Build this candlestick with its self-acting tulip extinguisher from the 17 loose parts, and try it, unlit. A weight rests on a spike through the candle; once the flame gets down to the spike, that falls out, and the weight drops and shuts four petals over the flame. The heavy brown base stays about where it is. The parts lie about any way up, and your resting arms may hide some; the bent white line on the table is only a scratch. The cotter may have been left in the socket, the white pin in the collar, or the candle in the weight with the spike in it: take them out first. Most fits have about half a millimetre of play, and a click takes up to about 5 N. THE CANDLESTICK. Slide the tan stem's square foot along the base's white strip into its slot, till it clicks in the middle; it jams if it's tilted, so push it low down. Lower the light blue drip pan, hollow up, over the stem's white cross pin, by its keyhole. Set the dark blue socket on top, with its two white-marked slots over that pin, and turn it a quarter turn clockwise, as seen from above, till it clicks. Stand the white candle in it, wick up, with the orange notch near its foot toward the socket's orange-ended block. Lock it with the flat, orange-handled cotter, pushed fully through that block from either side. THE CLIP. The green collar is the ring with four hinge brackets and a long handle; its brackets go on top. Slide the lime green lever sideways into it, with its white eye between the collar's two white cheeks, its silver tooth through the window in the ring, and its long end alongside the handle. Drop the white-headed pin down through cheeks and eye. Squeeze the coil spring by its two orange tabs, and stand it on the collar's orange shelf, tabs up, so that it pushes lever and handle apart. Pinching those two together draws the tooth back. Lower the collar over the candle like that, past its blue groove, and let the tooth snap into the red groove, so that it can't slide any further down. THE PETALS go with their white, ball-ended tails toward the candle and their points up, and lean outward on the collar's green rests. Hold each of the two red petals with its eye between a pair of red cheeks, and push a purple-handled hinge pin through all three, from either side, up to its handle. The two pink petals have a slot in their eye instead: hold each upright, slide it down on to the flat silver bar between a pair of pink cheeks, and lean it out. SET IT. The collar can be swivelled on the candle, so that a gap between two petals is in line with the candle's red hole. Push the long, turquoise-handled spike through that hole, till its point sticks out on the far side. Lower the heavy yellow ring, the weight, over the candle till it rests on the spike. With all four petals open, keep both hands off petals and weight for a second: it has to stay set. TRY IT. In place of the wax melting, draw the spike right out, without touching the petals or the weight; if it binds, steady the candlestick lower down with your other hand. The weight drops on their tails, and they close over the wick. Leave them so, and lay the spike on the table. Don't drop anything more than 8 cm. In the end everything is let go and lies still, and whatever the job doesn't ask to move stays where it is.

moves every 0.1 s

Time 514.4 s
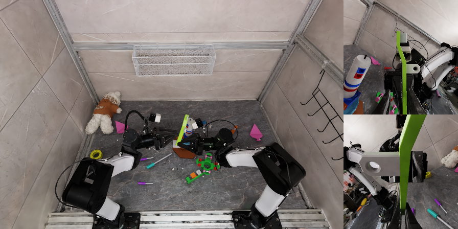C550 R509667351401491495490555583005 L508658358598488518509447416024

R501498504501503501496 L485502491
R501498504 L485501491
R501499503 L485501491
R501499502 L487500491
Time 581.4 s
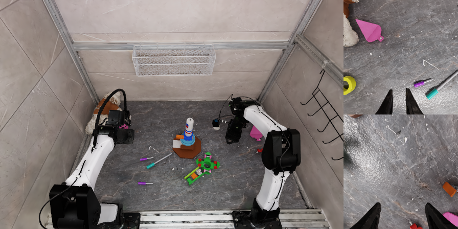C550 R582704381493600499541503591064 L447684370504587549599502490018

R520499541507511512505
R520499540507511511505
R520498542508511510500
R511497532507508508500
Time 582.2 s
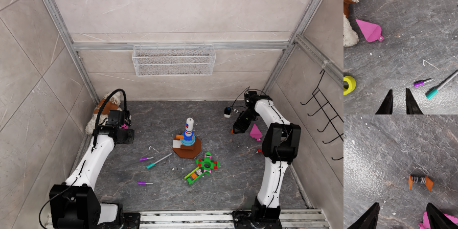C550 R597706399484598508559503581068 L447684370504587549599502490018

R510497524507506506500
R504495520506504505500
R500498516506503505500
R499501515506502505500
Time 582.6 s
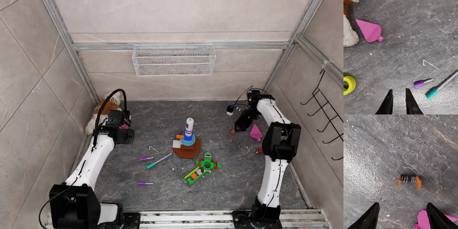C550 R600706402483598511562502578068 L447684370504587549599502490018

R499504513505502505500
R499506513504502505500
R499508512504502504500
R499508512504501504500
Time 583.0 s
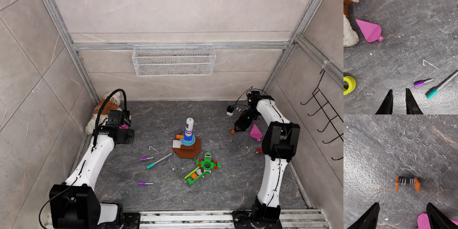C550 R600709403483598511563502577068 L447684370504587549599502490018

R499504512505501504500
R499502510505501504500
R498501508504501504500
R497501507504500504500
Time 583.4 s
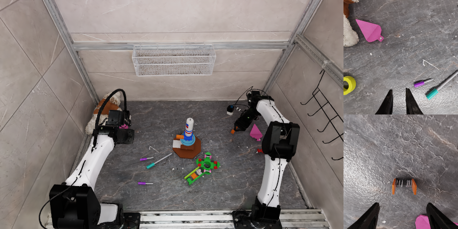C550 R601709405483598513564501577068 L447684370504587549599502490018

R497501506503500504500
R497501506503500504500
R498500505503500503500
R498501503
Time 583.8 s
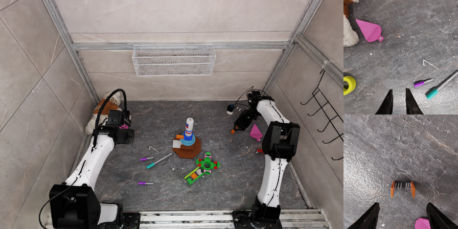C550 R600710406480597515564501577068 L447684370504587549599502490018

R499500502
R499498501
R500497501
R500498501
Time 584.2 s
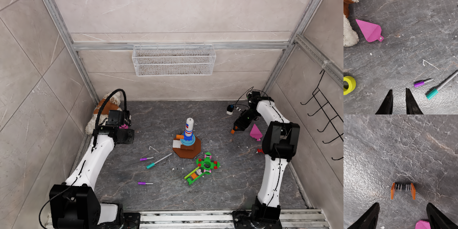C550 R600710406479597515564502577068 L447684370504587549599502490018

R501498500
R501498500
R501498500
R500498500
R500498500
R500498500
R500498500
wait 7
R499506501
R498513502
R497517503
R497520502
R498519503
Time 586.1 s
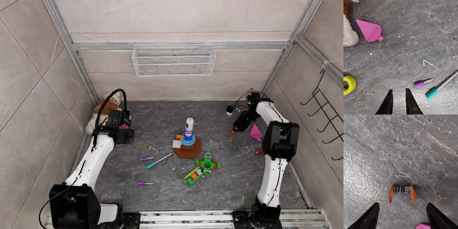C550 R600712406479597516564501577068 L447684370504587549599502490018

R498520502
R498517502
R497519501
R497520500
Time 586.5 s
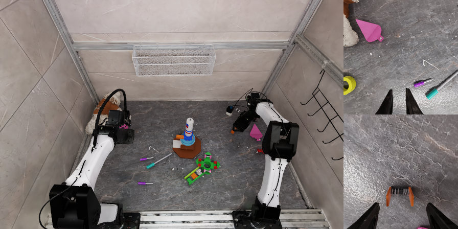C550 R600714407480596518564499577068 L447684370504587549599502490018

R496523499
R496524499497500500500
R496522499497500500500
R496519499497500500500
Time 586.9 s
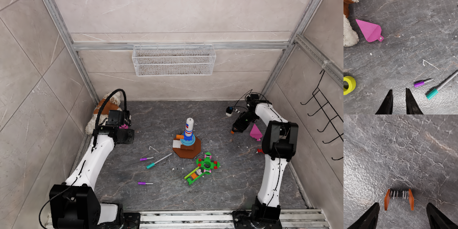C550 R600716408480596518564499576068 L447684370504587549599502490018

R496517498497500500500
R496517498497500500500
R496517497496500500500
R496516497496500500500
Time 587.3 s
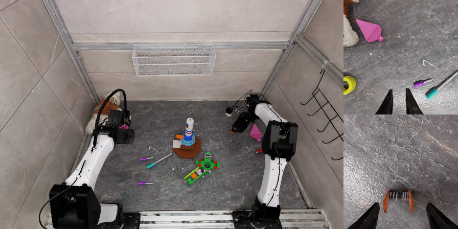C550 R600717408480596518565499576068 L447684370504587549599502490018

R496514497497500500500
R498509498
R500503500
hold
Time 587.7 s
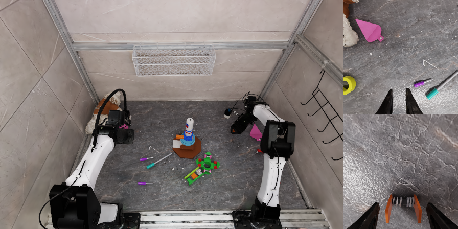C550 R599720407479597516565501576068 L447684370504587549599502490018

hold
hold
hold
R500499500500500500460
R500499500500500500460
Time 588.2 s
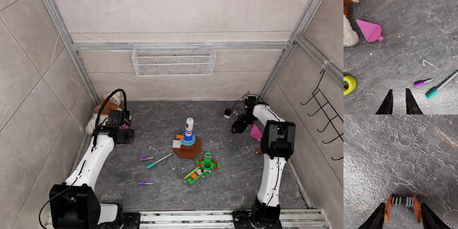C550 R599720407480597516565501576041 L447684370504587549599502490018

R500499500500500500470
R500499500500500500490
R500499500500500500493
R500499500500500500495
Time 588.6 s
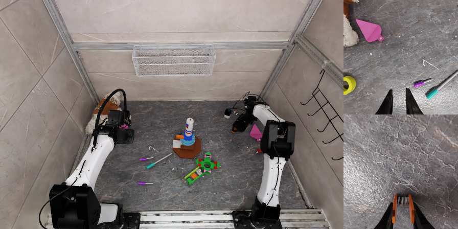C550 R599720407480597516565501576025 L447684370504587549599502490018

hold
R500488500
R499477499500499500506
R490470491500494500500
R481468480500489500500
R474468472500486500500
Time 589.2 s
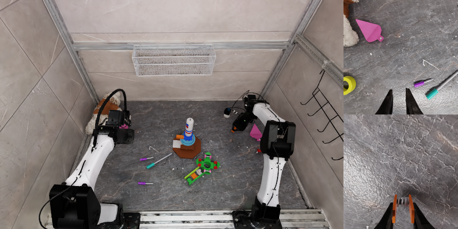C550 R596717405479597513562503579025 L447684370504587549599502490018

R470463467502483500500
R469462467503481500500
R470465467503480501500
R469468466502480501500
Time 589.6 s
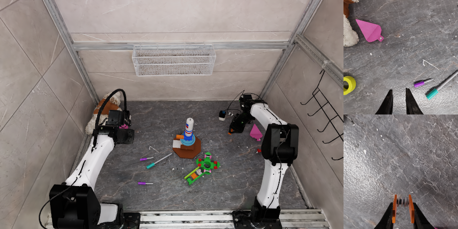C550 R587709396478597510548502588025 L447684370504587549599502490018

R468471464502480501500
R468471463502480502500
R468470463502480502500
R468470464502480502500
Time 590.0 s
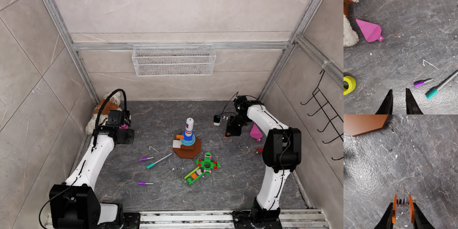C550 R578703386478597506531501595026 L447684370504587549599502490018

R469472463501480502500
R468475461500480503500
R468477459500480503500
R470479460500481503500
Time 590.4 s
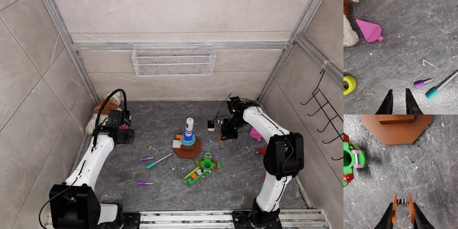C550 R568698377477597502513501599026 L447684370504587549599502490018

R469484459500480503500
R468488460500480503500
R470492461500481503500
R470494462500481503500
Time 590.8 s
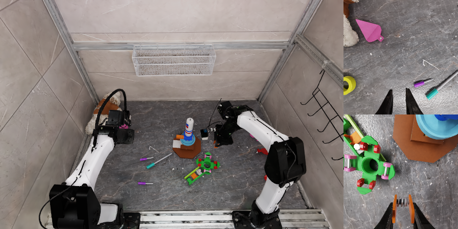C550 R558697366477597497494502600026 L447684370504587549599502490018

R470496462500481503500
R471496464501482503500
R470496464501481504500
R470496465502481504500
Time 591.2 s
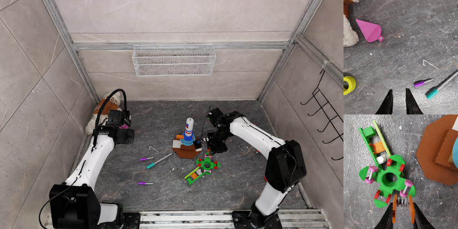C550 R548698355479597491476504597026 L447684370504587549599502490018

R471496468502482505500
R470497467502482505500
R470498467501482505500
R471498467501482505500
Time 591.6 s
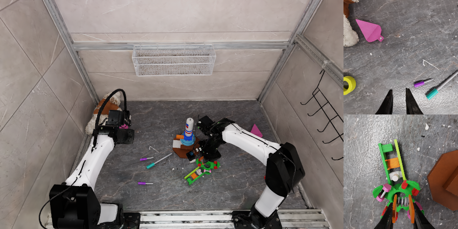C550 R539700345481597487458504591026 L447684370504587549599502490018

R475505471501484505500
R480511476501487504500
R485513481501490504500
R486511486501492505500
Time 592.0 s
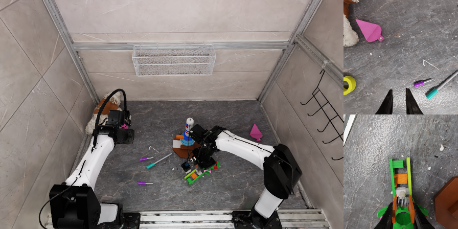C550 R533705337482597485447503585026 L447684370504587549599502490018

R489507491501493504500
R493508494500495504500
R496509495500496503500
R498511495499497502500
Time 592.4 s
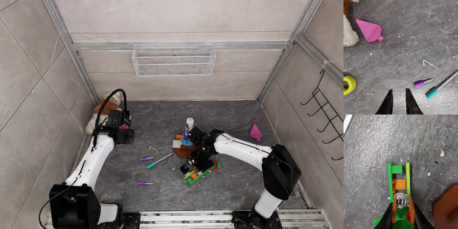C550 R531708337481597486445501584026 L447684370504587549599502490018

R499511494498497502500
R498510495499497502500
R499510494499497502500
R498510495499497502500
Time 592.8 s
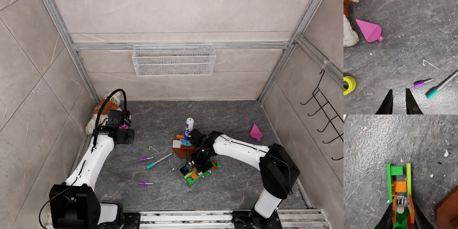C550 R531711337481597487445501584026 L447684370504587549599502490018

R498507495498497502500
R498504495498497502500
R499501494498497502500
R499500494498498502500
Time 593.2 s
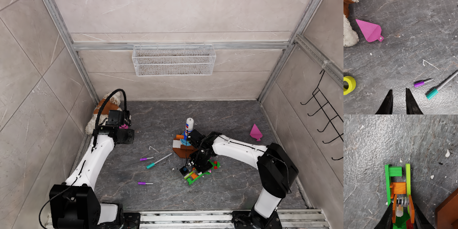C550 R531712337481597486445501583026 L447684370504587549599502490018

R500500493498498502500
R500500494498498502500
R500499496
R499497498
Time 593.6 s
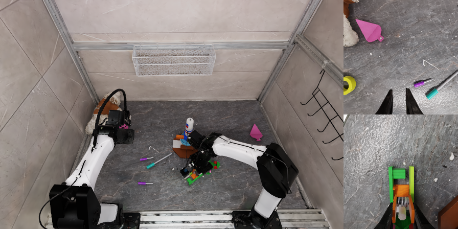C550 R531713336480597484443502582026 L447684370504587549599502490018

R499497499
R500498500
R500498500
R500498500
R500497501
R500497501
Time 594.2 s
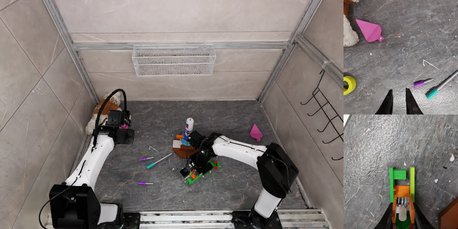C550 R531713335479596484443502582026 L447684370504587549599502490018

R500498501
hold
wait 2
R501503501
R501506501499500500500
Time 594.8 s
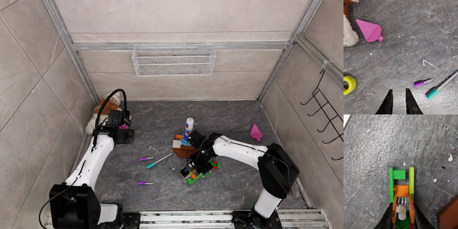C550 R531712335479596484443501582026 L447684370504587549599502490018

R501507500
R501509501
R501511500
R501511501
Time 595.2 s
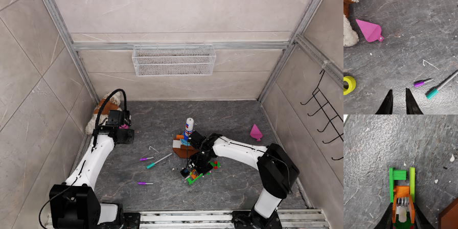C550 R531713335479596484443501582026 L447684370504587549599502490018

R500509501
R500507501
R500507500
R501507500
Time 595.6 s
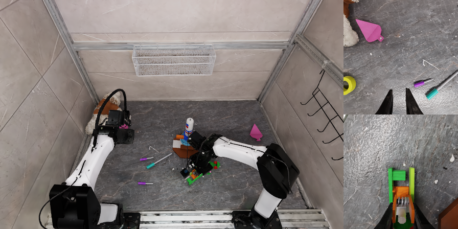C550 R531714335478596485443500582026 L447684370504587549599502490018

R501507500
R501507500
R501506499
R501504499
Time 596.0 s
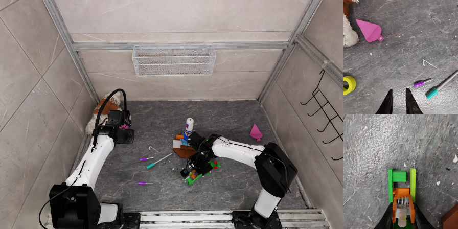C550 R531715335479596483442501582026 L447684370504587549599502490018

hold
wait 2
R500503500
R501506500
R501506500
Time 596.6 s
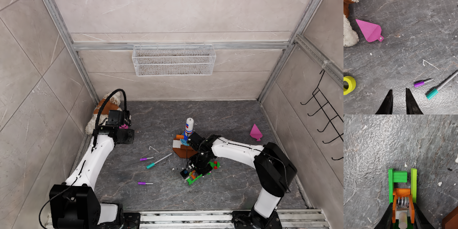C550 R531716335479596483442502582026 L447684370504587549599502490018

R500507501
R499508502
R499506502
R500504501
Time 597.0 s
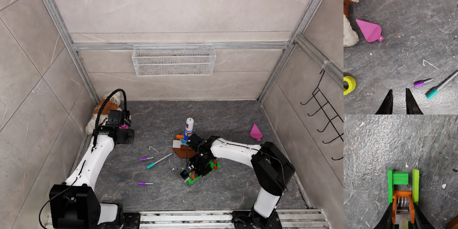C550 R531719335479596483442502582026 L447684370504587549599502490018

hold
hold
hold
R500500501500500501520
